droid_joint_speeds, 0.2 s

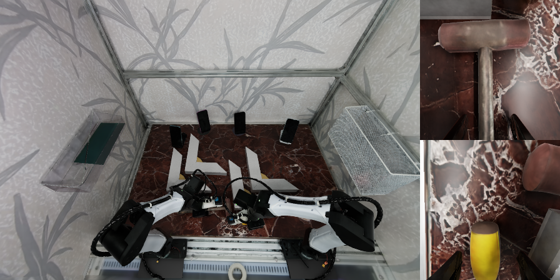R joints 62 90 46 -42 -2 -41, 118 -77 25, 0 8 -100, 98 21 2, 58. L joints -33 79 29 -20 25 50, 163 111 21, 0 -51 -86, -100 -4 3, 47. Camera -89 80 892, 62 3 -79, 1 -100 -3

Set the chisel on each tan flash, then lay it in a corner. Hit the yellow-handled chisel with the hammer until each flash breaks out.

[-0.01, -0.02, -0.03, 0.02, -0.01, 0.02, 0.36, 0.00, -0.03, -0.02, 0.01, -0.02, 0.00, 0.49]
